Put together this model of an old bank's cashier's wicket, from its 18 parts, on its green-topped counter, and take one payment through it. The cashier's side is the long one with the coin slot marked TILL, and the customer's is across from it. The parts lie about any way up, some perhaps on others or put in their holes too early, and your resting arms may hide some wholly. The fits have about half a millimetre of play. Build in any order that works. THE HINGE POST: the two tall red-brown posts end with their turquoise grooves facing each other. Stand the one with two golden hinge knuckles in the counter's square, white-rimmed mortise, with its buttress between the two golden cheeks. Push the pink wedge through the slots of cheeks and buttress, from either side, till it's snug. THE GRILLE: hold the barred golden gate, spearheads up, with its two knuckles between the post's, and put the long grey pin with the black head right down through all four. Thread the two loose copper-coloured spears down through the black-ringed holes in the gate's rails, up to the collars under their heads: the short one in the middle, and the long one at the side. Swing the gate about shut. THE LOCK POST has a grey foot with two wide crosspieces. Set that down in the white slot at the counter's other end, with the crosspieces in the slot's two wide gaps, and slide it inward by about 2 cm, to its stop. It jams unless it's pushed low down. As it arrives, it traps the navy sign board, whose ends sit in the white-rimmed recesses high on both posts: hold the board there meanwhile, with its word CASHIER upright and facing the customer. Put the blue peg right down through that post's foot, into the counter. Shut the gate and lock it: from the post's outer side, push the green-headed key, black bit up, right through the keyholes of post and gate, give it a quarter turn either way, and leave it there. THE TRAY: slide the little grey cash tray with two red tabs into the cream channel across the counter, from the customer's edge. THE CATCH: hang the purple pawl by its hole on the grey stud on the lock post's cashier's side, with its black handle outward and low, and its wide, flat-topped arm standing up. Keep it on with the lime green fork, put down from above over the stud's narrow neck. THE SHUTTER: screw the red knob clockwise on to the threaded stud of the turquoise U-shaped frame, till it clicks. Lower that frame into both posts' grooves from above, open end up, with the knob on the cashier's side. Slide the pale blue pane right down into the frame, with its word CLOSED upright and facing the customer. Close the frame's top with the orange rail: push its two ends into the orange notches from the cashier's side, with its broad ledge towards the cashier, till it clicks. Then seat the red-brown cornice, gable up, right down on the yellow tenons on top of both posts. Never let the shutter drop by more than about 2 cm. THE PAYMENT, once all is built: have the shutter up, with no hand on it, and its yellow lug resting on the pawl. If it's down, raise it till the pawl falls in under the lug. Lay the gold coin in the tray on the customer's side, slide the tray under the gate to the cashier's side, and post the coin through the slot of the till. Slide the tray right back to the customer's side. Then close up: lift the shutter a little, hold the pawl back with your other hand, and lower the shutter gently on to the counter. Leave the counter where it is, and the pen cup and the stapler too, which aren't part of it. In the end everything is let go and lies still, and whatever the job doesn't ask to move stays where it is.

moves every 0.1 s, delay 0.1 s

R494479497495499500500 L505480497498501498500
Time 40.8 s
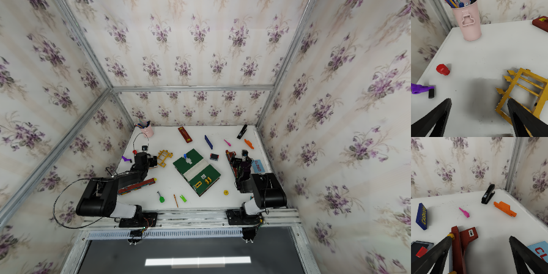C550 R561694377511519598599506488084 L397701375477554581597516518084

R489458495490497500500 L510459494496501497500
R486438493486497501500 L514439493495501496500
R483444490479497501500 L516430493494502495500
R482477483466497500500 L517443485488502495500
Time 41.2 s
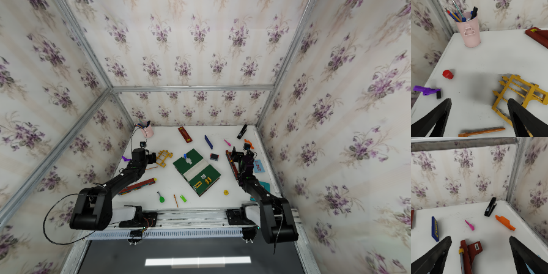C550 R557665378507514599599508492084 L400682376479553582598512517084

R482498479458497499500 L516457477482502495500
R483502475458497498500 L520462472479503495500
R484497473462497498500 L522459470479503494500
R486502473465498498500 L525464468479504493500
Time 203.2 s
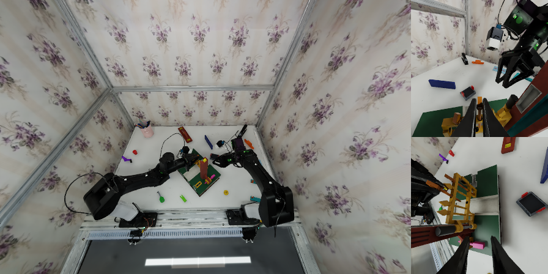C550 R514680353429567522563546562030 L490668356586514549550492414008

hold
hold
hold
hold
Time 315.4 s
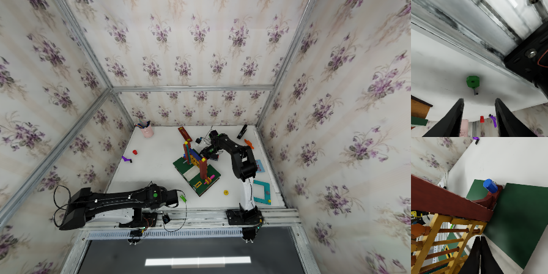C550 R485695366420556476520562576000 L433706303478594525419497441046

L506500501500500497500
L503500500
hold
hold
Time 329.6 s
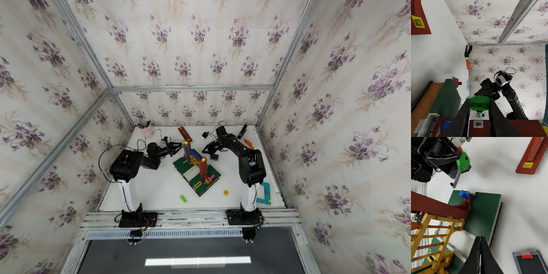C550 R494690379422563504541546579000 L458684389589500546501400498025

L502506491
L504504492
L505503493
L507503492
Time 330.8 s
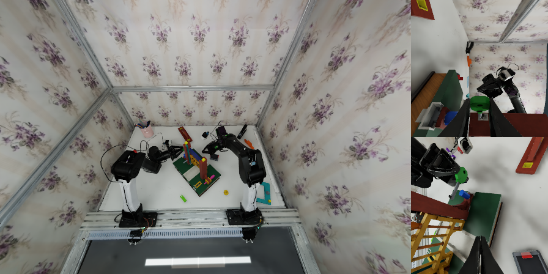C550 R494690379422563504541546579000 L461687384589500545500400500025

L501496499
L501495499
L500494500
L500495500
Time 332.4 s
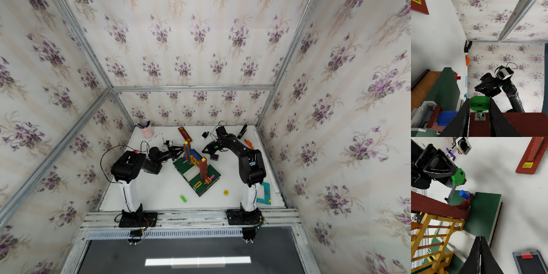C550 R494690379422563504541546579000 L463685383589499545499400500025

L500502499
L500503499
L500503499
L500502499
L500502500
L500502500
L500502500
L500502500
hold
L500502500500499501490
L501502499501499502490
L501502499
L501501499
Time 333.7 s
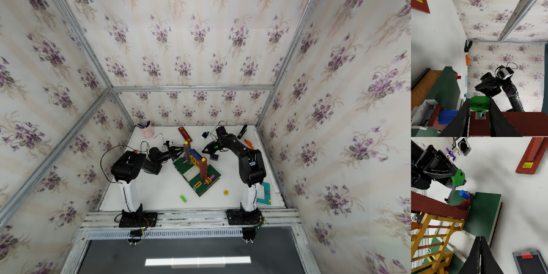C550 R494690379422563504541546579000 L463685382589499545499400501025

L501501499
L501500499
hold
hold
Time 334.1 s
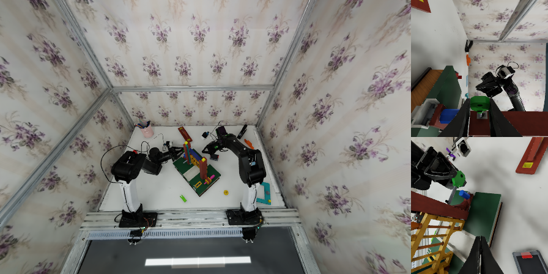C550 R494690379422563504541546579000 L463686382589500545499400500025

hold
hold
hold
hold
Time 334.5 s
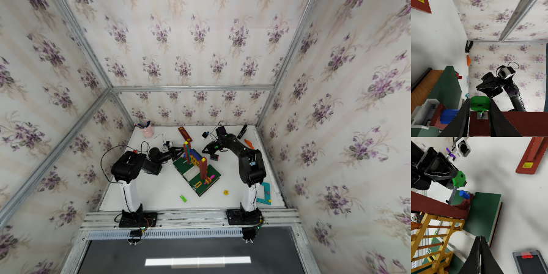C550 R494690379422563504541546579000 L463686382589500545500400500025

hold
hold
hold
hold
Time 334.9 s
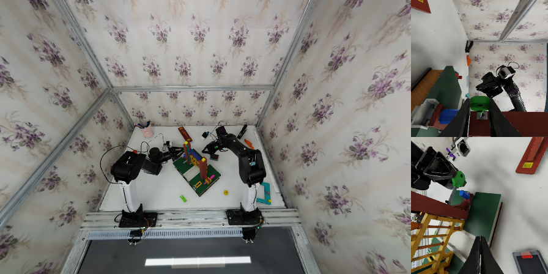C550 R494690379422563504541546579000 L463686382589500545500400500025

L501500499
L502500498
L503499498
L503499497501500499490
L503499497500500499490
L503500497499499498490
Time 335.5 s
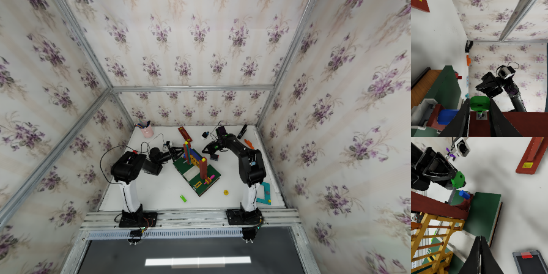C550 R494690379422563504541546579000 L464686381589500546500400500025

L504500496
L505500495
L506500494
L507500493
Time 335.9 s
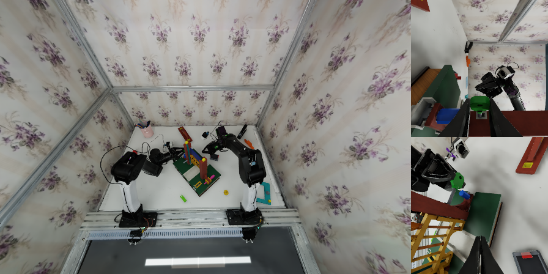C550 R494690379422563504541546579000 L465686380588499547499400500025

L506500494
L504500495
L502499498
hold
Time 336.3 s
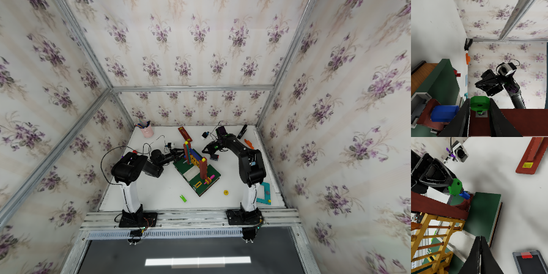C550 R494690379422563504541546579000 L467686378589500546499400501025

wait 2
L500500500
L501500499
L502500498
L503500497
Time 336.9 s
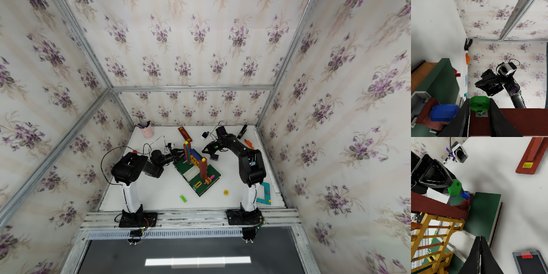C550 R494690379422563504541546579000 L467686378589499546499400500025

L503500497
L503500497
L503500497
L503500496
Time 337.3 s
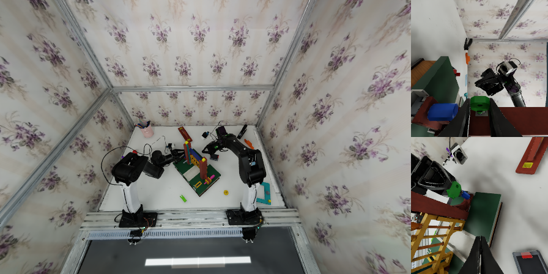C550 R494690379422563504541546579000 L468686377589499547499400500025

L504500495
L505500494
L506500494
L507500493
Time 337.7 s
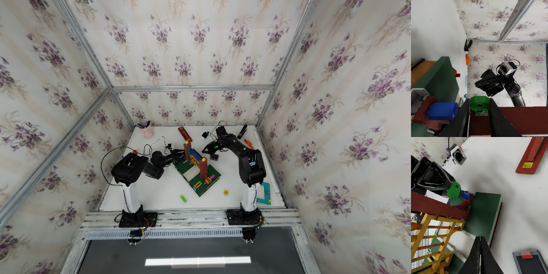C550 R494690379422563504541546579000 L468686377587499549499400500025

L509500492
L510500490500503499490
L510500491500504499490
L510500491500504499490
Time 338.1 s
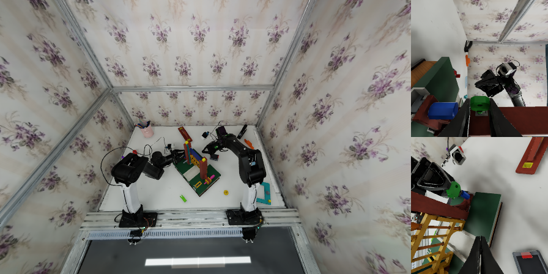C550 R494690379422563504541546579000 L468686376587499550499400500025

L510500491500504500490
L510500491500504500490
L510500491500504499490
L510500491500504499490
L510500491500505500490
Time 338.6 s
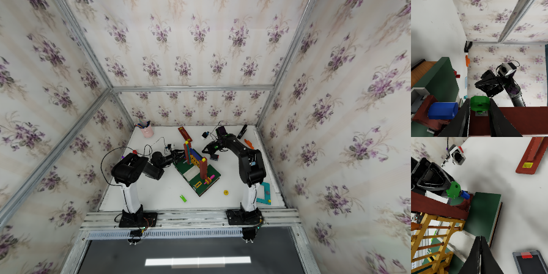C550 R494690379422563504541546579000 L468686376586499551499400500025

L509500491500505500490
L509500491499505500490
L509500491499505500490
L509500491500505500490
L509500491500505500490
L509500491499505500490
R506503502493500498500 L503500497500504500490
R513506504486500496500 L497500504500502500490
R513502499480498498500 L497500504500504500490
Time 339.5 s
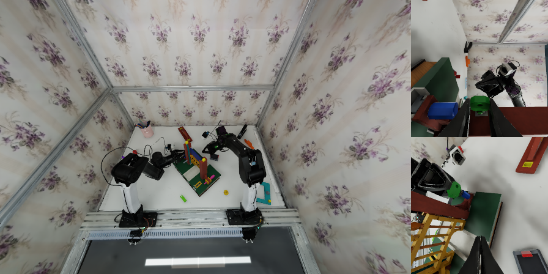C550 R495689379423563504542547578000 L468686376586499551499400500025

R512506488474495499500 L497500504500505500490
R504513470469492499500 L497500505500505500490
R497514461467491499500 L497500505500504500490
R492520457467491498500 L496500506
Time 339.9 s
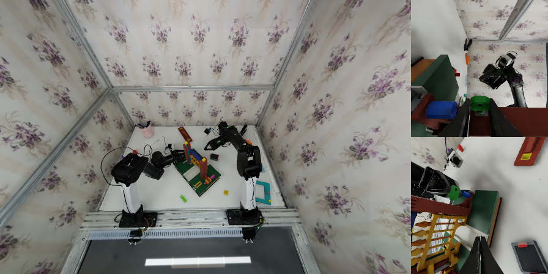C550 R498687380423563488541562567000 L469685375588499547499400500025

R489523456467492497500 L495500507
R485525456467493494500 L494501509
R483526458468494492500 L495500508
R483524462471495491500 L495500507
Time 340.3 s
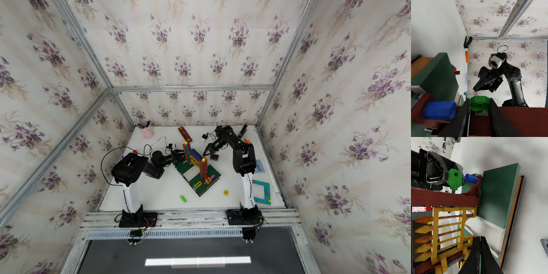C550 R496692370427561469540575553000 L469685375589499545499400500025

R485523466473497491500 L495500505
R489518473478498492500 L495500505500497499490
R490515477484499494500 L495500505
R490513481489500496500 L495500505
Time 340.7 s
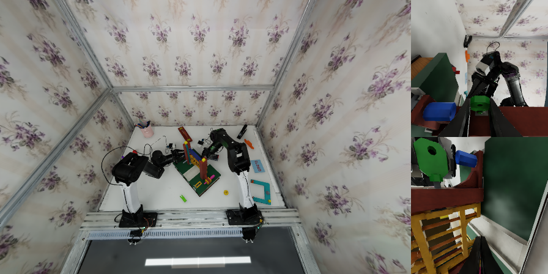C550 R491697362432558455544581539000 L469685376590499544499400500025

R492511483491500498500 L496500504
R492511484493499498500 L496500504
R492508486495499499500 L496500504
R491507487496499499500 L496500504
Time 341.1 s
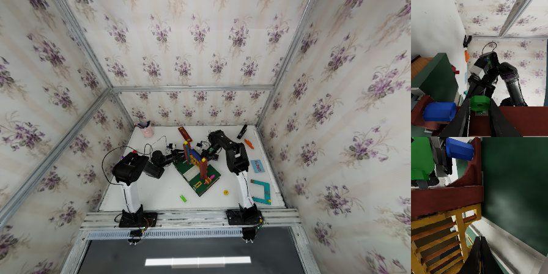C550 R489699360433557452545582535000 L469685376590499544498400500025

R491506485496499499500 L496500503
R491503486497499500500 L497500503
R492500487 L497500503
R494497490 L497500503
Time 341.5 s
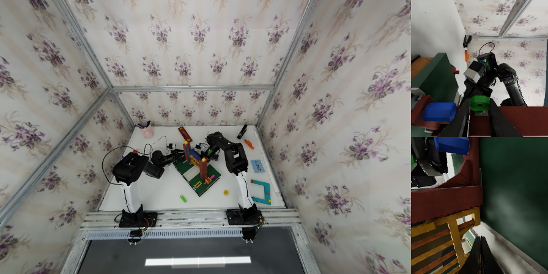C550 R487702357434557451546582533000 L469685376590499544498400500025

R496496491 L497500503
R497496492 L497500503
R498497491 L497500503
R498498491 L497500503
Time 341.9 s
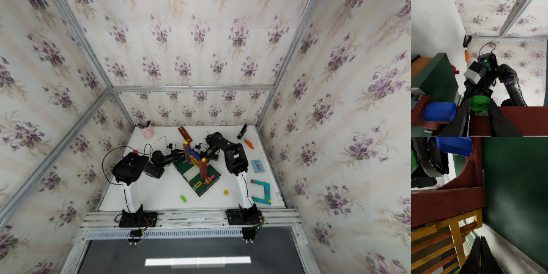C550 R486702357433557452545582534000 L469685376590499544498400500025

R498498491 L497500503
R498498492 L497500503
R499498495 L497500503
R500498497 L497500503
